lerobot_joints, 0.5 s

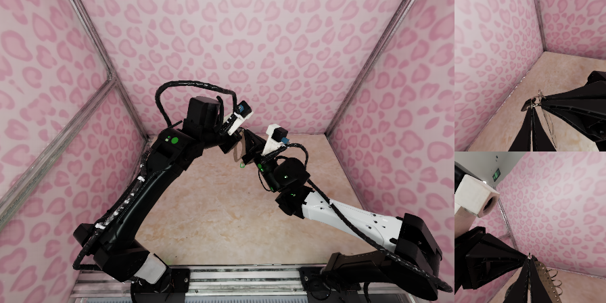R joints 46 84 58 45 18 14, 355 -6 405, 84 45 30, 53 -78 -32, 2. L joints -34 92 110 -45 8 24, 367 25 406, 65 -61 -46, -76 -57 -31, 2. Camera -49 60 800, 64 0 -77, -1 -100 -1
{"right_j1.pos": 46.4, "right_j2.pos": 83.6, "right_j3.pos": 57.7, "right_j4.pos": 44.8, "right_j5.pos": 17.7, "right_j6.pos": 13.7, "right_grip.pos": 2, "left_j1.pos": -34.3, "left_j2.pos": 92.4, "left_j3.pos": 110.2, "left_j4.pos": -45.3, "left_j5.pos": 8.1, "left_j6.pos": 24.5, "left_grip.pos": 2}

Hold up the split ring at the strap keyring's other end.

{"right_j1.pos": 46.4, "right_j2.pos": 83.6, "right_j3.pos": 57.7, "right_j4.pos": 44.8, "right_j5.pos": 17.6, "right_j6.pos": 13.6, "right_grip.pos": 0, "left_j1.pos": -34.4, "left_j2.pos": 92.1, "left_j3.pos": 110.3, "left_j4.pos": -45.6, "left_j5.pos": 8.0, "left_j6.pos": 24.6, "left_grip.pos": 0}
